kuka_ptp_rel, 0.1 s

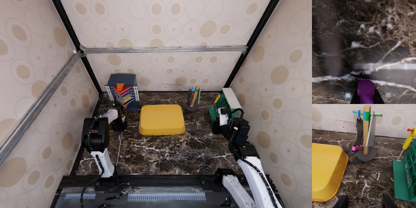R joints -3 41 38 -22 -11 -6, 287 -286 236, 90 15 -41, 17 -99 0, 40. L joints 0 108 69 -49 -1 0, 335 308 16, 0 1 -100, 1 -100 -1, 17. Camera -123 54 879, 64 0 -77, -1 -100 -1

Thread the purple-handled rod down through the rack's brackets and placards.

R: GRIP(40.4)
L: PTP_REL {A1 0.19, A2 -0.96, A3 0.75, A4 -1.93, A5 0.30, A6 0.32}
L: GRIP(13.4)
